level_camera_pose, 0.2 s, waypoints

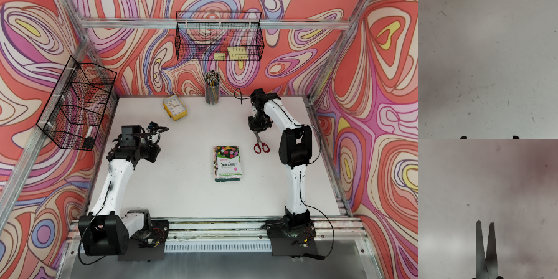R 238 912 641, 0 100 8, 100 -1 10, 14. L -227 819 485, 26 78 58, 91 0 -41, 30. Camera 985, 0 84 54, 100 0 0
R559728410500600508600499510014 L443705371526578558591500459030

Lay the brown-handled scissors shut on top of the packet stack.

R551719407499599516600500505000
